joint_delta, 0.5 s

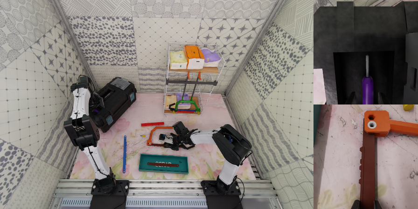R joints 39 105 48 -3 -28 -41, 244 -6 16, 4 64 -77, 100 -6 0, 18. L joints 18 118 117 -74 -9 -40, 421 469 188, 19 22 -96, 86 -51 6, 28. Camera -119 62 894, 63 -1 -78, 0 -100 1

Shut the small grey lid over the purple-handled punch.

R530472463522514527482 L411343366551423495501
